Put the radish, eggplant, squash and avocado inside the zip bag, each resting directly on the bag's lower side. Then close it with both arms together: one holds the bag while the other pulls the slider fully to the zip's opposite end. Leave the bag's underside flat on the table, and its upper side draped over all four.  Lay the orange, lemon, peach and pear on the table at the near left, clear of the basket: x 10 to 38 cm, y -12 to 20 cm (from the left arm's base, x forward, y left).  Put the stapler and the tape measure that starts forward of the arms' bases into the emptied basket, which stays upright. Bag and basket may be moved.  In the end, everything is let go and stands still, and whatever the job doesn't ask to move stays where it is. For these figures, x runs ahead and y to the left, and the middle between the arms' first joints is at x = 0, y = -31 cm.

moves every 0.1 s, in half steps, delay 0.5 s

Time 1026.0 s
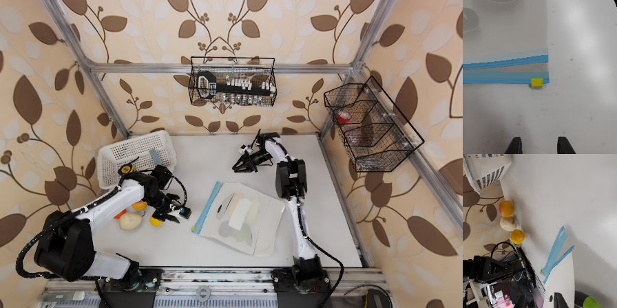C552 R502706389412541474544589492019 L451704329540590486461503408026

R500494500
R500496500
hold
hold
hold
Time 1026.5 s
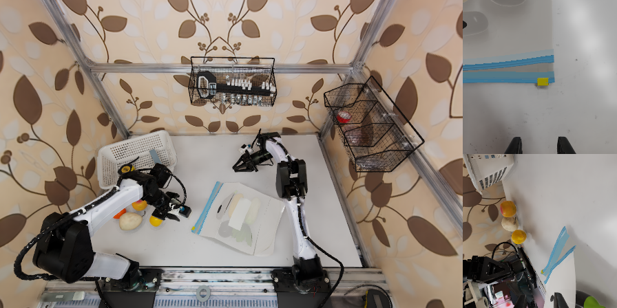C552 R503705390412540475543590493019 L452702330542590488461506408026

hold
hold
hold
hold
hold
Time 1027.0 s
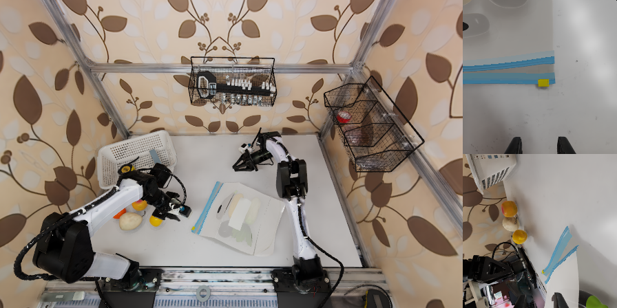C552 R503704390412540475543590493019 L452702330542590488461506408026

hold
hold
hold
hold
hold
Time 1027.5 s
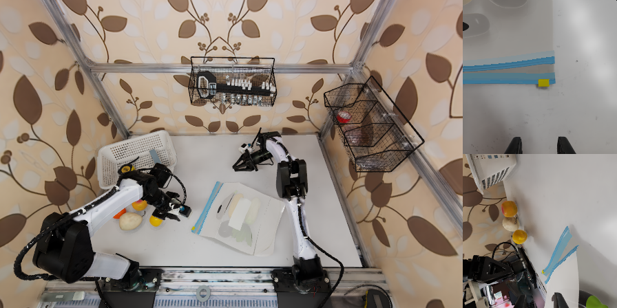C552 R503704390412540475543590493019 L452702330542590488461506408026

hold
hold
hold
hold
hold
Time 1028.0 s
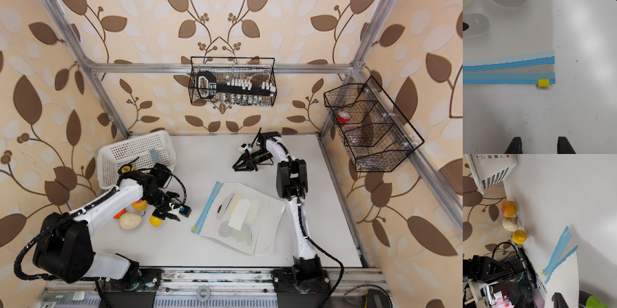C552 R503704390412540475543590493019 L452702330542590488461506408026

done
